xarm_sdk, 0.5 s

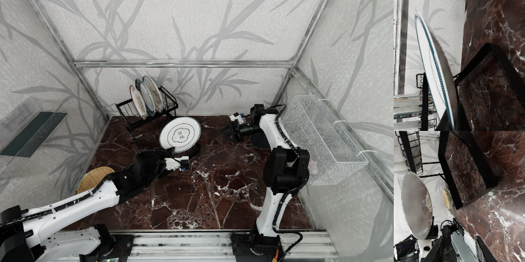R 414 -187 210, 10 88 -47, -7 -47 -88, 37. L 318 44 223, 84 -39 -37, -43 -7 -90, 6. Camera -49 -60 795, 64 0 -77, 0 -100 0
right.set_servo_cartesian([413.8, -187.3, 210.1, -118.2, 1.0, -7.2])
right.set_gripper_position(332)
left.set_servo_cartesian([318.3, 43.5, 223.2, -112.4, -12.9, -109.8])
left.set_gripper_position(53)

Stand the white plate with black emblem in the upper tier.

right.set_servo_cartesian([412.1, -223.4, 186.0, -122.2, 3.2, -20.0])
right.set_gripper_position(339)
left.set_servo_cartesian([279.5, 79.6, 263.0, -107.2, -27.3, -101.0])
left.set_gripper_position(0)
